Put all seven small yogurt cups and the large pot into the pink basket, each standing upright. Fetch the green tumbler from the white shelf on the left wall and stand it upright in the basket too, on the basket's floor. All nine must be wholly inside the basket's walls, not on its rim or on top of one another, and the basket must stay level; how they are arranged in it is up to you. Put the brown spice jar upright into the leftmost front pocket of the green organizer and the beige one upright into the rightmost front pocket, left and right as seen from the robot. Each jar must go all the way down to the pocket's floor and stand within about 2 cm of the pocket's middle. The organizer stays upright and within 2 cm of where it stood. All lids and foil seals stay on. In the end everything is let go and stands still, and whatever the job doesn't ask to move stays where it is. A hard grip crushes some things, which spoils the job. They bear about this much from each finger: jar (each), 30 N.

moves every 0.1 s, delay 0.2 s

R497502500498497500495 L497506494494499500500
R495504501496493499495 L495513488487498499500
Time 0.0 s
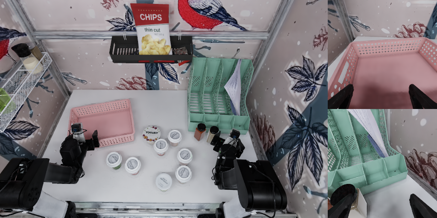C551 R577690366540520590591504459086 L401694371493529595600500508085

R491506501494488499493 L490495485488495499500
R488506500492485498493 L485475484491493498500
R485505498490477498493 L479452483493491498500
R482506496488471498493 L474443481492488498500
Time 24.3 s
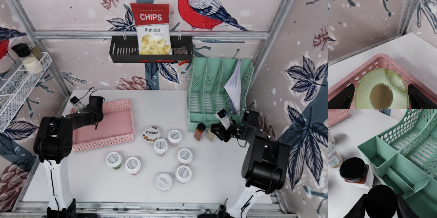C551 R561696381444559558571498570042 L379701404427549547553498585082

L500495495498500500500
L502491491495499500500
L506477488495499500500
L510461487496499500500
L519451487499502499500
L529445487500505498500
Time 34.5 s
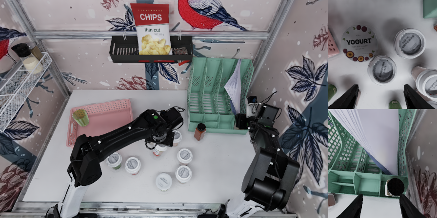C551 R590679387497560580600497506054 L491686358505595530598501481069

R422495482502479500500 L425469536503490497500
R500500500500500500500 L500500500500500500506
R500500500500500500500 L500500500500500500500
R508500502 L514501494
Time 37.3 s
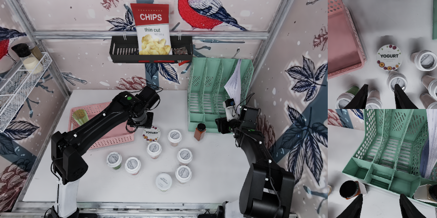C551 R567678382481560578597497526054 L473674369505594534599498489038

L500500500500500500506
hold
hold
L500500500500500500506
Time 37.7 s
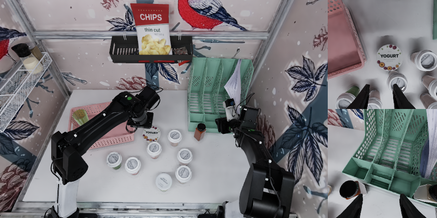C551 R567678382481560578597497526054 L473675369505594534599499489033

hold
hold
L500499500500500500506
hold
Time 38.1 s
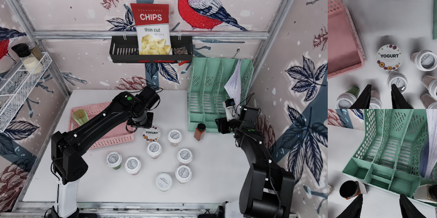C551 R567678382481560578597497526054 L473675369505594534599499489029

hold
L500499500500500500506
hold
hold
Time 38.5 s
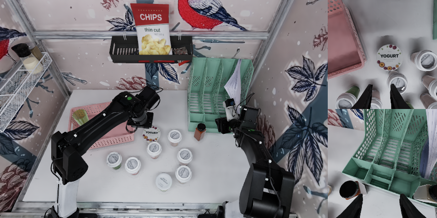C551 R567678382481560578597497526054 L473675369505594534599499489025

L500500500500500500506
hold
hold
L500499500500500500506
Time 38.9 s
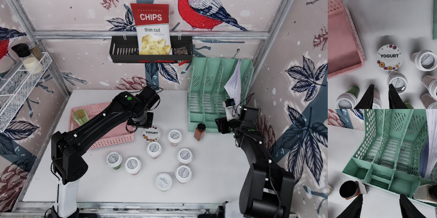C551 R567678382481560578597497526054 L473675369505594534599499489020

hold
hold
L500500500500500500506
hold
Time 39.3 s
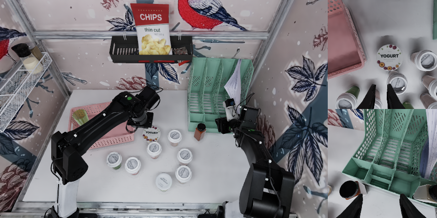C551 R567678382481560578597497526054 L473675369505594534599499489016

hold
L500500500500500500506
hold
hold
